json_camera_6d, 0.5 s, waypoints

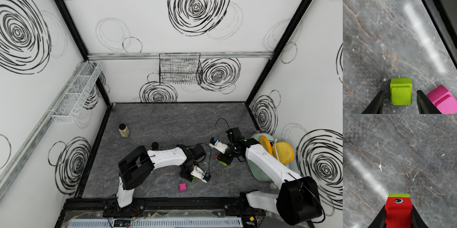R 282 248 849, -24 47 85, 64 -58 50, 31. L 113 350 831, 25 74 63, -51 65 -56, 49. Camera 894, 0 -65 -76
{"right": {"position": [0.282, 0.248, 0.849], "rotation": [-0.729, -0.666, 0.159, 0.641, -0.582, 0.501], "gripper": 0.031}, "left": {"position": [0.113, 0.350, 0.831], "rotation": [0.824, 0.181, -0.537, -0.510, 0.652, -0.562], "gripper": 0.049}}

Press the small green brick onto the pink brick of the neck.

{"right": {"position": [0.282, 0.248, 0.849], "rotation": [-0.728, -0.666, 0.162, 0.642, -0.581, 0.499], "gripper": 0.000}, "left": {"position": [0.111, 0.363, 0.844], "rotation": [0.828, 0.171, -0.534, -0.502, 0.650, -0.571], "gripper": 0.049}}
